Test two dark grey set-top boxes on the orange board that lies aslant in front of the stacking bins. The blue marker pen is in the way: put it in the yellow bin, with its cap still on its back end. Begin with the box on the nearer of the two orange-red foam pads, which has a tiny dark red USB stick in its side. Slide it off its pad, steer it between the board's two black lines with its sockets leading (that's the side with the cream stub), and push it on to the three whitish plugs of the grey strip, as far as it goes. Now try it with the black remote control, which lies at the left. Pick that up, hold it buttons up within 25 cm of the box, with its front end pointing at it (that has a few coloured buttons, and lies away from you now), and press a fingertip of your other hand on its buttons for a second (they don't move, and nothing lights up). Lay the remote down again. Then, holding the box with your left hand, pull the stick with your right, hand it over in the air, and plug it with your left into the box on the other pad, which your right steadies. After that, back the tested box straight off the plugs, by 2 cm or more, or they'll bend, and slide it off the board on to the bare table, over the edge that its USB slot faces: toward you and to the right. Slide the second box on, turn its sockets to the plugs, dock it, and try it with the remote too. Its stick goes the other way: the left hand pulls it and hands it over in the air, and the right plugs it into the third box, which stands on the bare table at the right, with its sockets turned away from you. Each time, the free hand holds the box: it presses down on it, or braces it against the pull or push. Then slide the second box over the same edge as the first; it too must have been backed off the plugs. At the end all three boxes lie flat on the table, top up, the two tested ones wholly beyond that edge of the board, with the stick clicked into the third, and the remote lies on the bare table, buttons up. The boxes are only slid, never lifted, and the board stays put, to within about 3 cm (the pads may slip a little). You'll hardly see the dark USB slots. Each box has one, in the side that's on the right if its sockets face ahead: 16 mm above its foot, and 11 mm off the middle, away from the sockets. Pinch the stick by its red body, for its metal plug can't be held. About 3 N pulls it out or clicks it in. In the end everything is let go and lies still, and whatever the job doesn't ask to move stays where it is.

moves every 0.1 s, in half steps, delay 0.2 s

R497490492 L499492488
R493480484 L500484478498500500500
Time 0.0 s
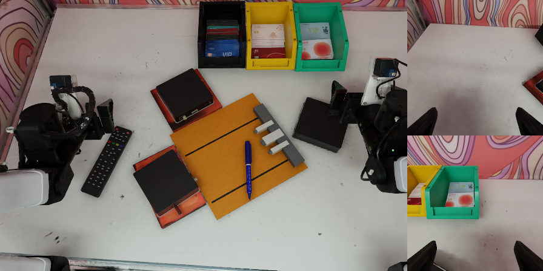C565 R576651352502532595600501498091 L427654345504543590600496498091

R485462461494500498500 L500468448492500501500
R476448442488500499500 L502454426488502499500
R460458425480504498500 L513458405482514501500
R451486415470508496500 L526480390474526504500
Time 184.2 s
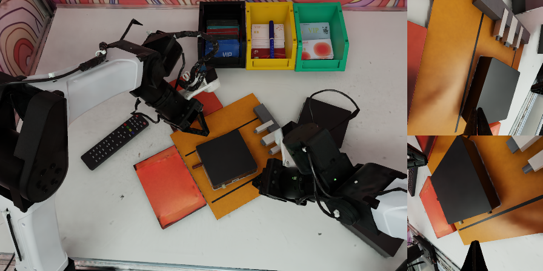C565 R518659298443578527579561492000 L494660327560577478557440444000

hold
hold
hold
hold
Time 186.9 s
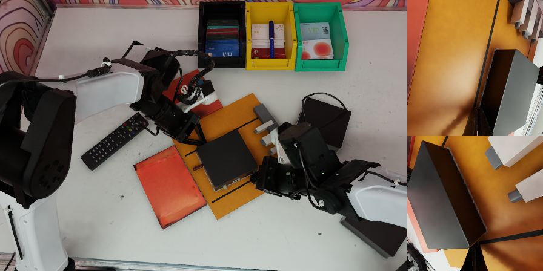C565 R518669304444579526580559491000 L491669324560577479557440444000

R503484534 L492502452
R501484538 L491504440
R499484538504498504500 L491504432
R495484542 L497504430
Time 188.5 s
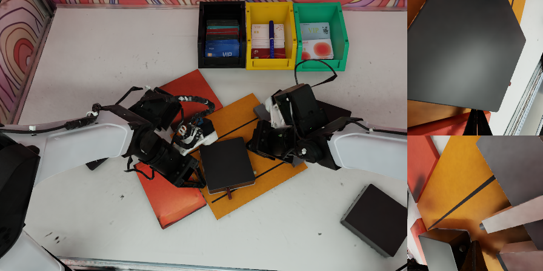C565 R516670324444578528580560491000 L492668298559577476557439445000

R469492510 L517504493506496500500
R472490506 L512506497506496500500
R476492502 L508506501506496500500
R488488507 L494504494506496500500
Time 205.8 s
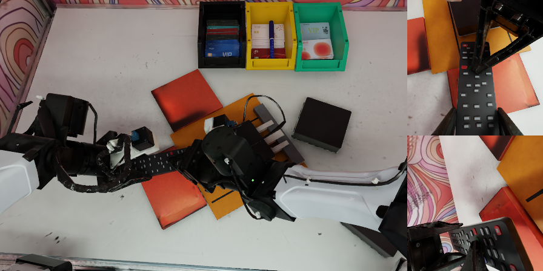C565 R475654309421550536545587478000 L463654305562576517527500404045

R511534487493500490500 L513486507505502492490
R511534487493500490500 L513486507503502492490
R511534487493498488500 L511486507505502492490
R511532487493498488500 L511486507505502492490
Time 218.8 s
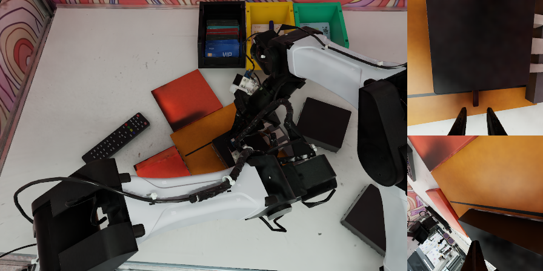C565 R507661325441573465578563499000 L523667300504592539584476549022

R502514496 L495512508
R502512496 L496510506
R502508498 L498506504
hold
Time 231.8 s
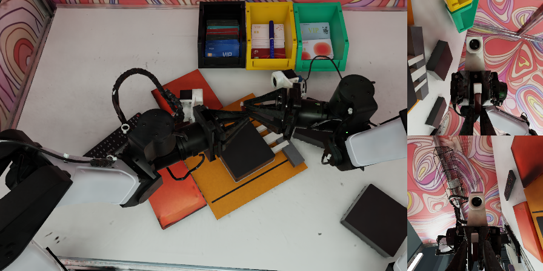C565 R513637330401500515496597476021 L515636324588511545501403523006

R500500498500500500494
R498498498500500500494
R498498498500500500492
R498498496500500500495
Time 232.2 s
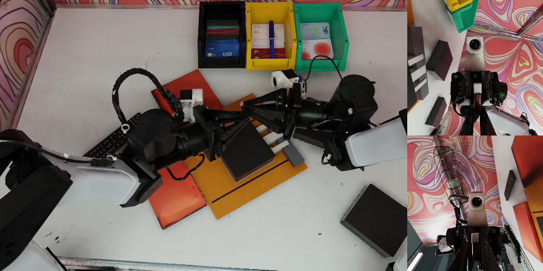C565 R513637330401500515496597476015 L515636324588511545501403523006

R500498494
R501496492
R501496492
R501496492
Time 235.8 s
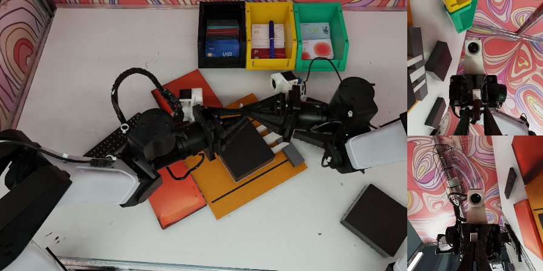C565 R512636328401500515496597476005 L515636324588511546500403522014

L495498492
L495498492
L497496492
R500500504 L500494494
R500500504 L502496496
R500500504 L502498496
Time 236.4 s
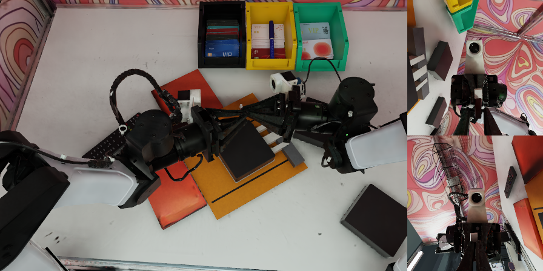C565 R512636328401500514496597476005 L514636324588511546500403523014

R500500504
hold
hold
L502502498
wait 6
L502502498
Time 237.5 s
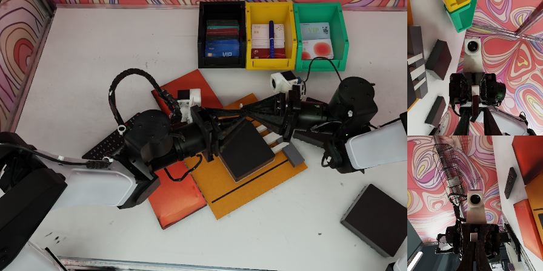C565 R512636328401500515496597476005 L514635324588511545500403522014

L502502494
L501502492
L501500492
L502498496
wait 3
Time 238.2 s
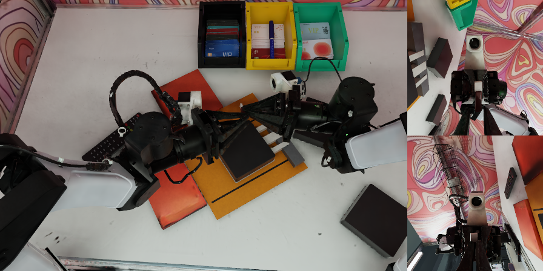C565 R512636328401500515496597476005 L514636322589511545501403523014

hold
L498498502
L498498500
L496496500
L498496500
L498496500500498500486
L498500502500498500486
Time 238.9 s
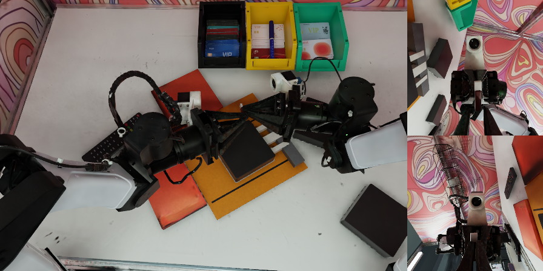C565 R512636328401500515496597476005 L514635322589511545500403522014

L498500502500500500495
L500500502500500500495
L500500502500500500495
L500498500
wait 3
R500500500500500500514
R500500500500500500510
R500500500500500500507
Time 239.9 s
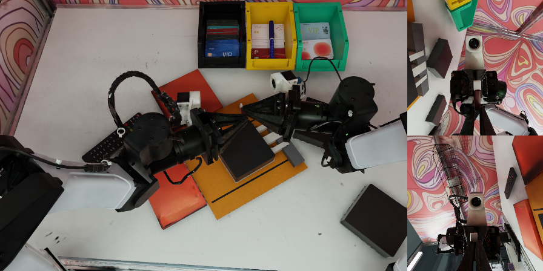C565 R512636328401500514496597476007 L514635322588511545501403523005

hold
hold
hold
hold
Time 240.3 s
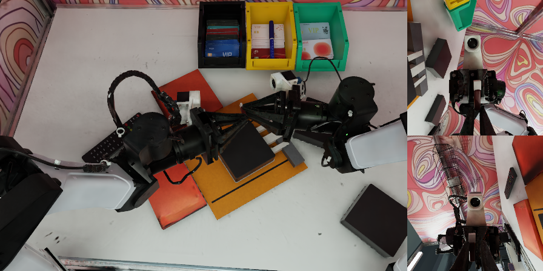C565 R512636329401500515496597476015 L514635322588511545500403522005

R500500496
R500498494
R499498490
R501496488
R501498488
R501500490
R501502492
R501504492
R501504492
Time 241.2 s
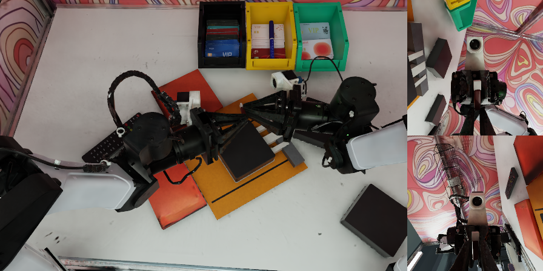C565 R513636328401499515496597477015 L514635322588511545501403522005

R499502492
R500498496
hold
hold
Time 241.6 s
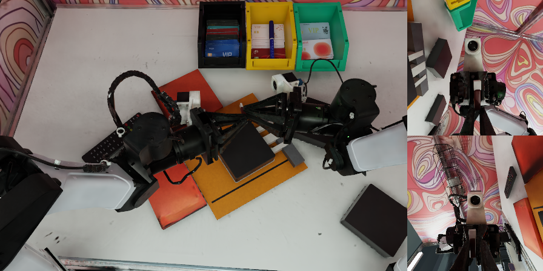C565 R513636327401500515496597476015 L514635322588511545501403522005

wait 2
R496500498
R494500498
R492500499
R494498500
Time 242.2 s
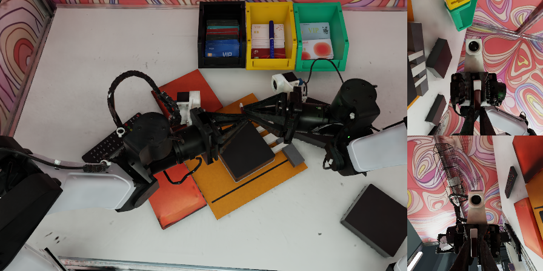C565 R512636327401500515496597476015 L514635322588511545501403522005

R496498500
hold
R498498502500500500485
R498500502500500500485
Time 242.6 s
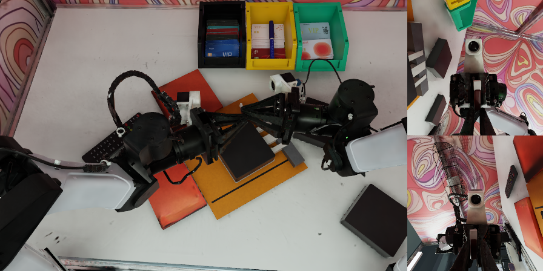C565 R512636327401500515496597476015 L514635322588511545501403522005

R498500502500500500495
R498500502500500500495
R498500502500500500495
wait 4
L500500500500500500515
L500500502500500500515
L500500500500500500513
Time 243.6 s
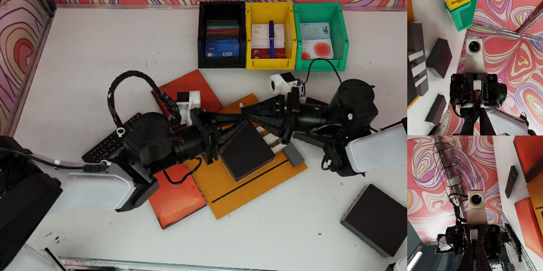C565 R512636327401500515496597476006 L514635322588511546501403522007

hold
hold
hold
L485500493
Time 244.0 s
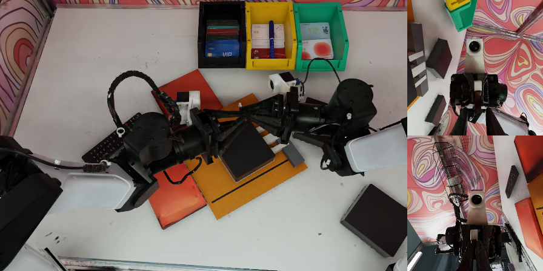C565 R511635327401499515496597476006 L514635322588511546501403522019

L473498486
L464498481
L462492479
R516516493503494490495 L481496487506506504500
R529530488506486479495 L502504494509512509500
R561538463517474465495 L520520500512520523500
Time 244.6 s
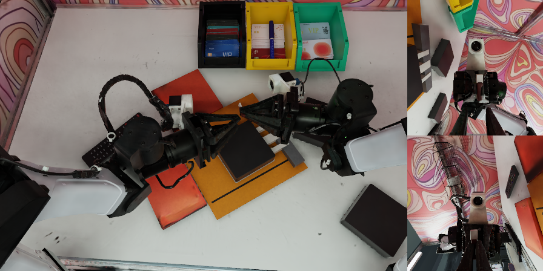C565 R511636327401500515497597476006 L509635320588511546501403522019

R586538439527462454495 L533530508517528533500
R598528446546456448495 L541538515519534541500
R609530452558450441495 L543558515520538549500
R631534450567444431495 L545570509518540553500
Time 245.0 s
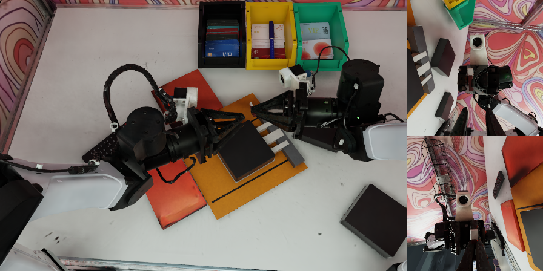C565 R518639329402514510513598488006 L514634322591516539512401512019

R653532450578436420495 L542572505518542553500
R670536443582430412495 L542570503520544553500
R681544430581424404495 L542568501520546553500
R686544418577418400495 L542566499520546553500
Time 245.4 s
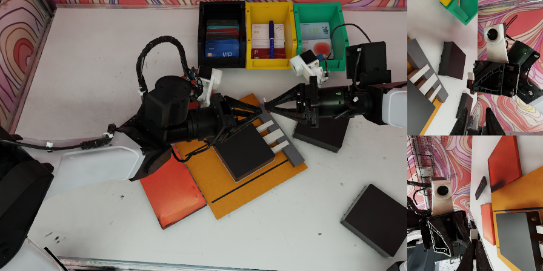C565 R528642333406532510533594512006 L522639327591532527535406495019

R686542410573414398495 L540566497518546553500
R680542408567414401495 L539566491516546553500
R666542411559420407495 L537568491516546553500
R640532421552428416495 L536564495518542553500
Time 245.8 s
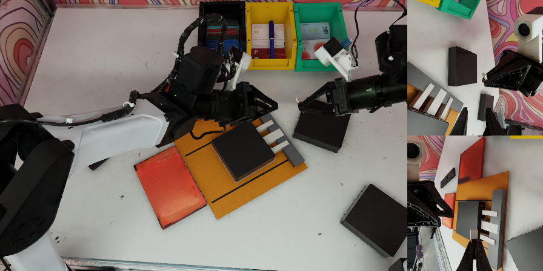C565 R549647332424565510560562550006 L530643333586549516551418474019

R614524441549440428495 L534562503520540551500
R599532454543450437495 L533562506520534547500
R592538467542460443495 L529564506517530541500
R579550484538468451495 L516574497511522537500
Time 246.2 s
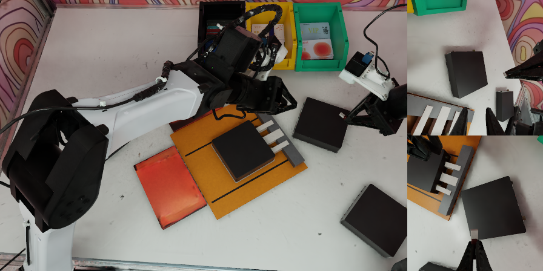C565 R570649326452586516557517580006 L540645336578562509558434452019

R562556495537472455495 L507580491506518532500
R534570493526476466495 L501578486500512526500
R515580487516482473495 L499572486500508520500
R503568488511488481495 L499560488497504514500
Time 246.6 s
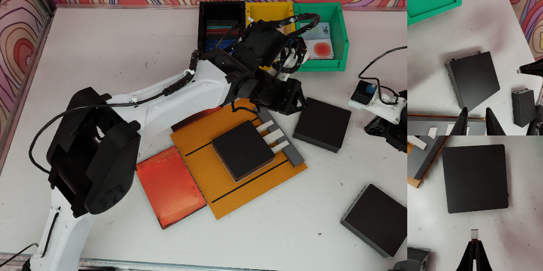C565 R580657324470592527545489588006 L545653337570571506561446442019

R499552492509492487495 L499548490497504508500
R496528498508494493495 L499536492496502506500
R496516496 L498530494496502504500
R495512490 L498526494
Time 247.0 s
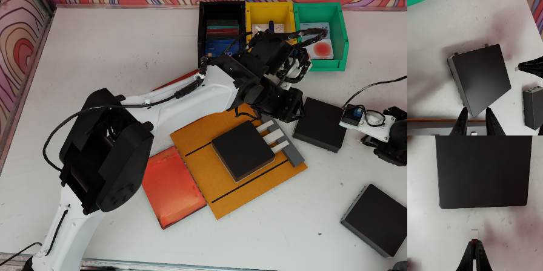C565 R581665323477592531540480589006 L545658336567574505562448440019

R493512483494498500495 L500524494
R490514479492498503495 L500526494
R490512479492500503495 L498524494
R493508484492500503495 L500522494
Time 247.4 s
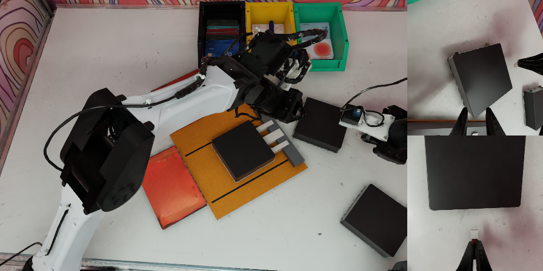C565 R581666324477592533539478589006 L545658336567574505562449440019

R495504490 L500514494
R498500494 L500508496
R498500496 L500502496
hold
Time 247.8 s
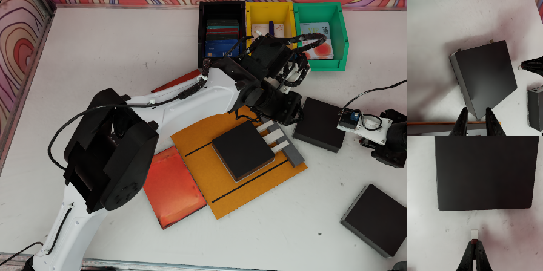C565 R581667322477592531539480590006 L545661336566575504562449441019

hold
hold
hold
R500498504
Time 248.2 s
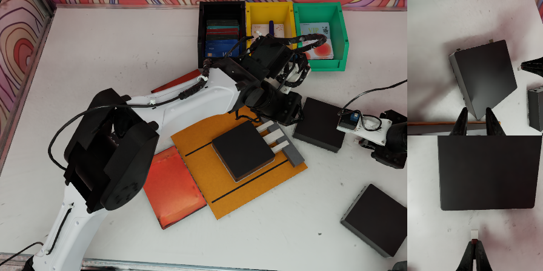C565 R580667322477592530539480590006 L545661336566575504562449441019

R500498504
R500498504
R500498504
R500498504
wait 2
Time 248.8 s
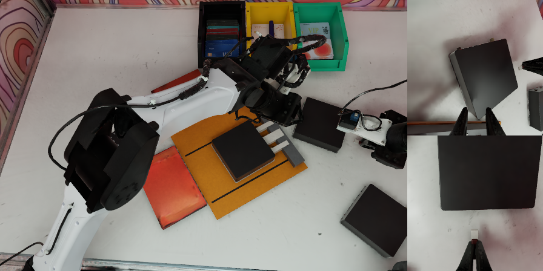C565 R581667322477592530539480590006 L545661336566575504562449441019

hold
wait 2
R498504502 L506508500500498500506
R496508506 L510516501502498500506
R495512508502500502495 L514524501502498498505
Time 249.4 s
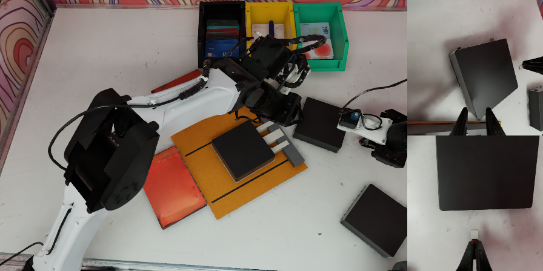C565 R581667322477592530539480590006 L545661336566575504562449441022

R493512509 L516532503
R493510513 L512532503
R491512511502498504495 L512528503
R491510509 L508520505
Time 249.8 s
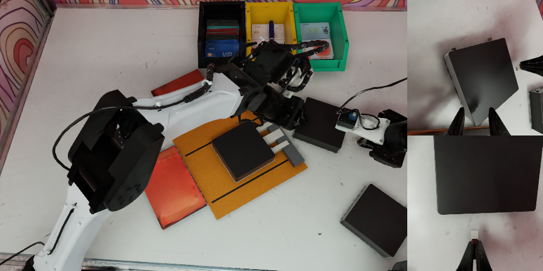C565 R580668323476592530539481590006 L547664335567574504561449439026

R491508509 L507518508500494500500
R493502509 L504516506
R495500508 L502516506
R496500506 L500514504
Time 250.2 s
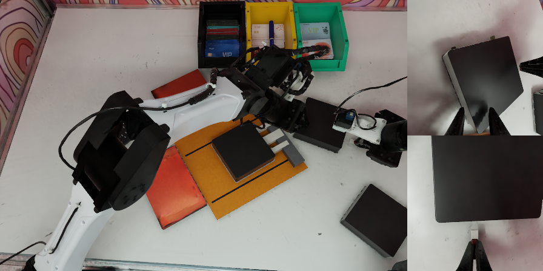C565 R579669323475592529539482590006 L548666335567574504561449439026

R498500506 L500512504
R498500506 L500512504
R498500504 L500512502
L500510502
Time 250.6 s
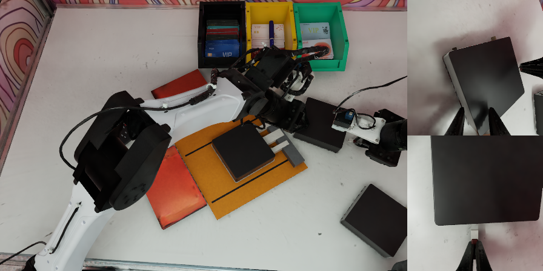C565 R579669324475592530539481590006 L548666335567574504561448439026

L500508502
L498508502
L498508502
L498508502
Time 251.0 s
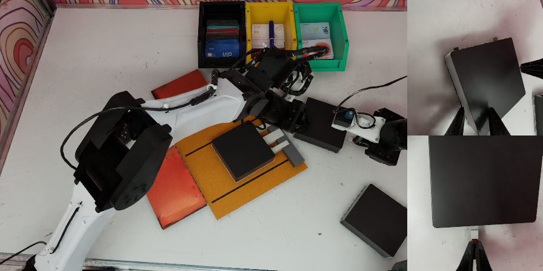C565 R578669324475592531539481590006 L548667335567574505562448441026

L498508500
L498508500
L498508500
L498508500
L498508500
L498506500
R500502500 L483536489493498513500
R500502502 L468566480486496523500
R498502502 L473558482487498519500
R494500504 L475550484489498517500
R492498507 L481538487491498515500
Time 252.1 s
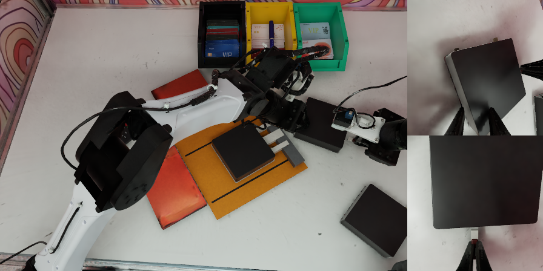C565 R578670324474592530539481590006 L549667335567574505562448441027

R491496509 L485528491495500510500
R489496509 L487524493495500508500
R488498507 L489520493497500508500
R490498503 L489520493497500508500
